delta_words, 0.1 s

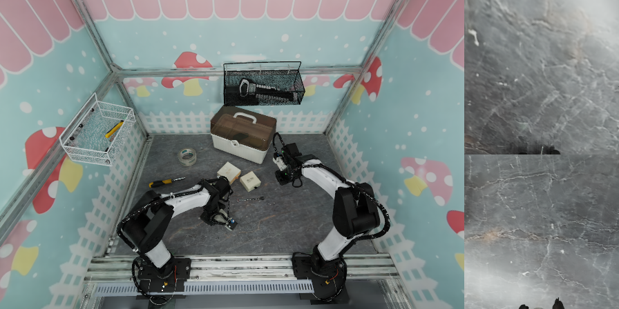R 244 805 487, -11 96 27, 93 0 38, 12. L -68 869 307, 10 99 -10, -56 -3 -83, 12. Camera 887, 0 78 62, 100 -1 0

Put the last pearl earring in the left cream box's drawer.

R tipaway 0 close 3 L right 2 up 56 away 2 tipaway 1 tipright 1 close 3
